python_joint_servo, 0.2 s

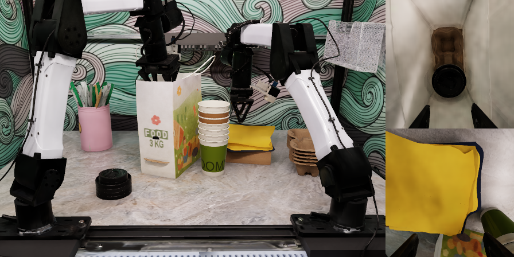R joints 19 136 136 -89 1 114, 433 -154 146, 4 -1 -100, -100 8 -4, 79. L joints -35 107 112 -77 -4 -9, 341 75 243, 30 -13 -95, -43 -90 -1, 51. Camera -586 6 403, 96 -1 -28, -1 -100 0
right.servo_j([0.340, 2.366, 2.380, -1.556, 0.022, 1.994])
right.gripper.move(0.079)
left.servo_j([-0.612, 1.862, 1.960, -1.340, -0.068, -0.161])
left.gripper.move(0.051)

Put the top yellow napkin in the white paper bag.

right.gripper.move(0.080)
left.servo_j([-0.634, 1.688, 1.924, -1.230, -0.124, -0.187])
left.gripper.move(0.045)
